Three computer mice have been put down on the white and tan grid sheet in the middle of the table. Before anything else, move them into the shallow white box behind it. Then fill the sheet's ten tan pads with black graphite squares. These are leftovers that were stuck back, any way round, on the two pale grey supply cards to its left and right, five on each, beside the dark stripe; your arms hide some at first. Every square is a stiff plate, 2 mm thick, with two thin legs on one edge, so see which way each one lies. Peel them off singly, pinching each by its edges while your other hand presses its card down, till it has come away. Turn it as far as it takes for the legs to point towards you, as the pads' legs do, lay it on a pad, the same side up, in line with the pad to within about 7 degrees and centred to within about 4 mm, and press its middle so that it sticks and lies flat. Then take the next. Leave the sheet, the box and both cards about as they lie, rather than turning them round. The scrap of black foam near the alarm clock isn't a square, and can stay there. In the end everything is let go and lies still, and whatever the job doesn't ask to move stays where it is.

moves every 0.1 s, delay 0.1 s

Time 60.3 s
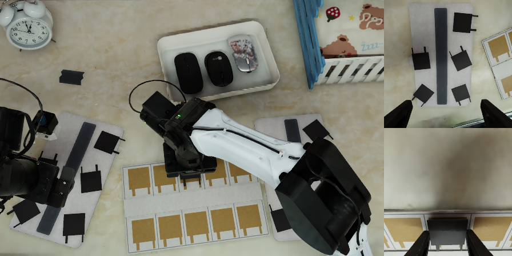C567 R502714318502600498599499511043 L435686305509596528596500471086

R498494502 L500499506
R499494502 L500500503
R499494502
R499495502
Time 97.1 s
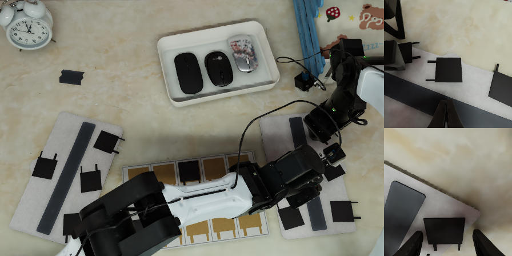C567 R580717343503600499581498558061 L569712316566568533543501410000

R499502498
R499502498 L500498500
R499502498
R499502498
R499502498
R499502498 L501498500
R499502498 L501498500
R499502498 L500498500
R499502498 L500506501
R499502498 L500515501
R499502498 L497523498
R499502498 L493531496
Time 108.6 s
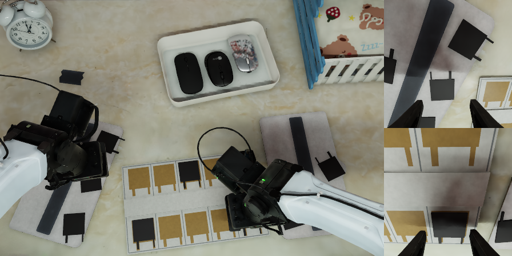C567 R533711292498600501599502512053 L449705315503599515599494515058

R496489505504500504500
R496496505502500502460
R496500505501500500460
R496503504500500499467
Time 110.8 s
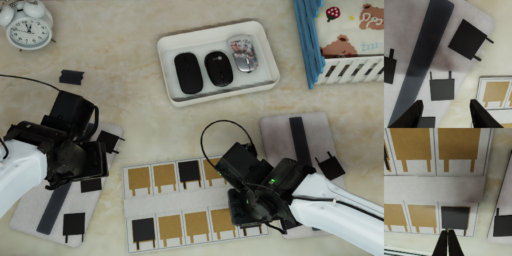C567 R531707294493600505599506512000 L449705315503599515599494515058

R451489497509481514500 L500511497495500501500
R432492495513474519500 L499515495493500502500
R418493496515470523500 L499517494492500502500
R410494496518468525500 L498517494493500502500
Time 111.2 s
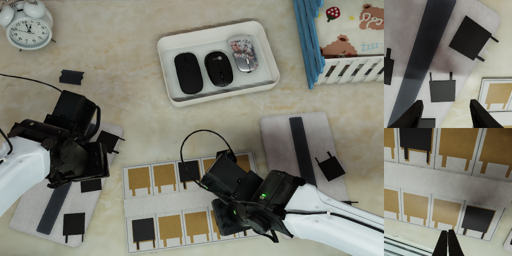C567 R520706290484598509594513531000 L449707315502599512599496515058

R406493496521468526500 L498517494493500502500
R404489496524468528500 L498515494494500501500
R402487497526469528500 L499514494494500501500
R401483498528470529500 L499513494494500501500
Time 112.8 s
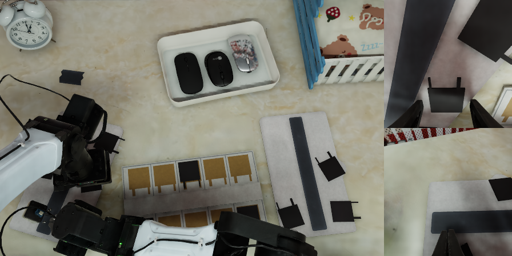C567 R430714290426562525533500595000 L448715312499600500599501515058

R487491499502499504500 L499506496497500500500
R490489499502499505500 L499505496
R490487499502499506500 L499504496
R490487499502499506500 L499502497
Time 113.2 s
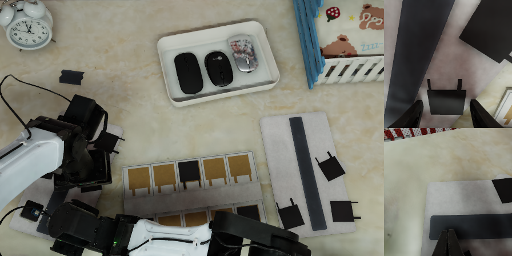C567 R430715290426563525533500595000 L448716312499600499599501515058

R490487499502499506500 L499502498
R490487499502499506500 L499502498
R491489499501499505500 L499502498
R494493498501499504500 L499502498
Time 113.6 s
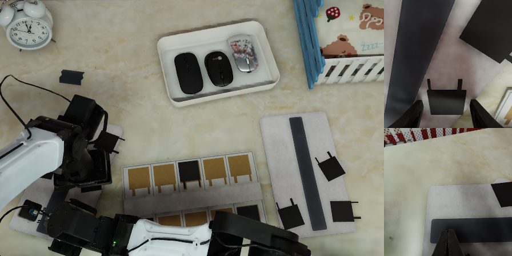C567 R429713290425561526532500595000 L448716312499600499599501515058

R497497498 L499502498
L499501498
R501502499 L499501498
R502503500 L499501498
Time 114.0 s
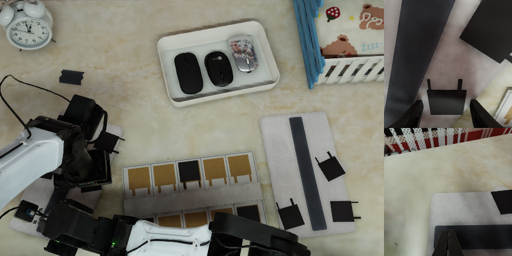C567 R427711290422558526532500595000 L448716312499600499599501516058

R502504500 L499501498
R502503500 L499501498
R502503500 L500501498
R502503500 L500501498
R501502500 L500501498
R502503500 L500501498
R502502500 L500501498
R502511500 L500501498
R502520500 L500501498
R505527499 L500501498
R509530498 L500501498
R507520499 L500501498
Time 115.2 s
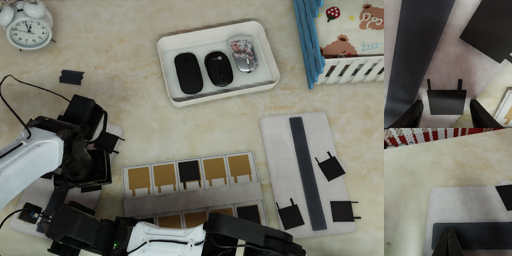C567 R427715289422557526532500595000 L448716312499600499599501516058

R508520499 L500501498
R508520499499500495500 L499501498
R508520499499500494500 L499501498
R508520498499500494500 L499501498499500501478
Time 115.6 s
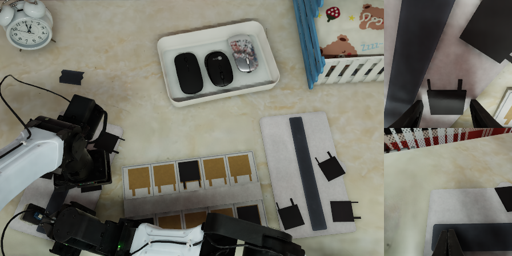C567 R427715290420554527532500595000 L448716312499600499599501516058

R508520499498500494500 L500501498499501501478
R508520499498500494500 L500499498499501501488
R508519498498500494500 L500498498499501500494
R508519499498500494500 L500498499499500500494
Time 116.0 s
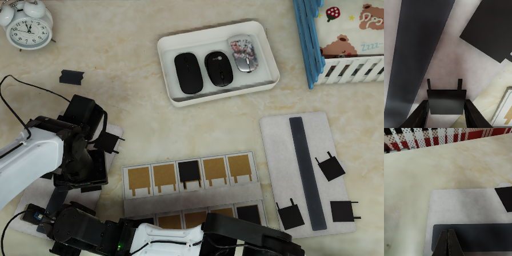C567 R427715290420554527532500595000 L448716312499600499599501516043

R508519499498500494500 L499498499499500500494
R508518498498500494500 L500498499499500501504
R508518498498500494500 L500498499
R508517499499500495500 L500495500501500500500
R508517499499500495500 L500491502503500499500
R508517499499500494500 L500488504504500499500
R508517499498500494500 L501484505506500498500
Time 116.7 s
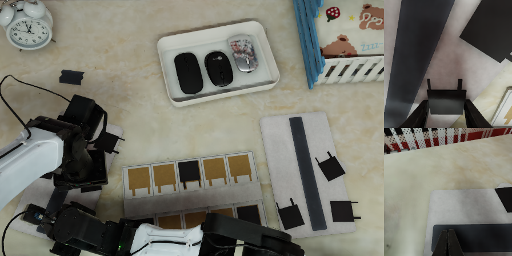C567 R427715290419553527532500595000 L448716311499600498599501515043

R508517499498500494500 L502480508508500498500
R508517499498500494500 L504476512511500497500
R508517498498500494500 L504474513511500497500
R507517498498500494500 L504472513509500497500
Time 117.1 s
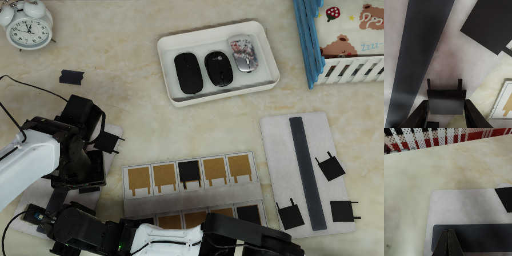C567 R427715290419553527532500595000 L448713311500600500599500515043

R501506500499500496500 L504465514508499498500
R496495502499500498500 L505457518508499498500
R496488502 L506452522509499498500
R497482501 L505452520508499498500
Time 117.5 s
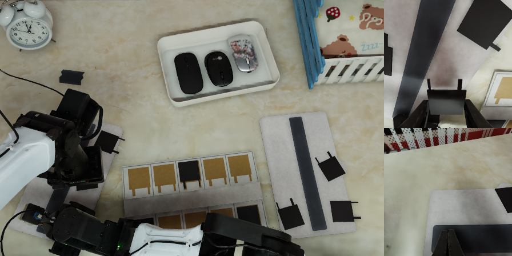C567 R426715290420554526532500595000 L448706311500600500599500515043

R500465500499500497500 L504457516507499498500
R502445500499500496500 L503461513506499498500
R510424497499501497500 L503464511506499498500
R516405494499502499500 L504466512507499498500
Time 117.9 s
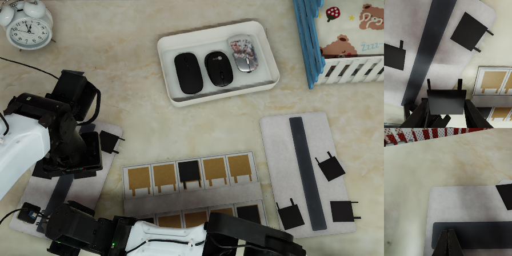C567 R429715289426562525532499595000 L449697314500600501599500515043

R529403487498504502500 L504470512507500498500
R539405480498505504500 L504472512508499498500
R552423474497508503500 L503476512508499498500
R556440472496509502500 L503479512508499498500
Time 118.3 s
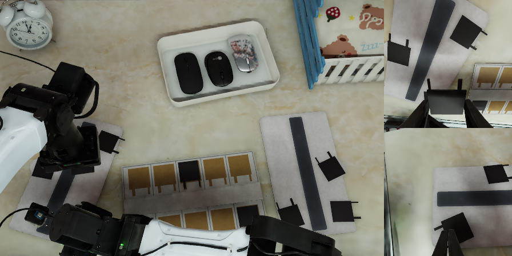C567 R444705284437575523533499594000 L449692315500600500599500515043

R560452475496511502514 L507482510508506498500
R560455479496513502506 L512484509509512498500
R560455494494517505505 L519487506509523498500
R558456507493520507500 L525489503509532499500
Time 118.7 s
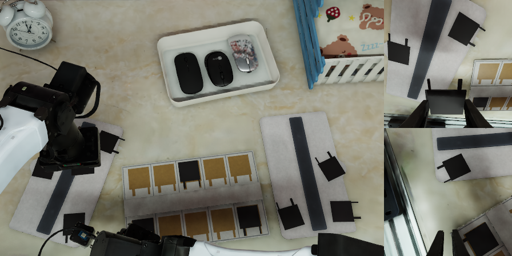C567 R470704274453585522540499592007 L450692314499600499600501508043

R559460518492523509509 L531492500509542499500
R559465525492524509508 L534495497509550499500
R559468527493525508511 L535497496508555499500
R557470525493524508507 L536497497509557499500
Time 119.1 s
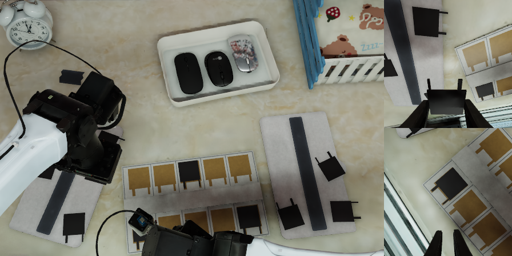C567 R496704277466591522558502581014 L458693309499600498594501466043

R557473523494523508510 L537498499509557498500
R559477523494523508507 L537500498508558498500
R560480523496523507510 L538502498507558498500
R559482523497523506507 L539503498507559498500
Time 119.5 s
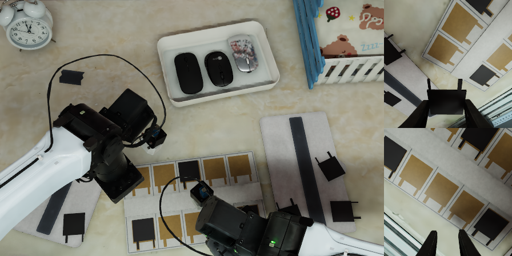C567 R521704283478595521577504563027 L468694305499600499560500420043

R559484523499522505510 L540503498507559498500
R559487524500521504507 L541501498507559497500
R557488524503518503510 L543500499507559496500
R554489524504515502506 L545498500507559494500
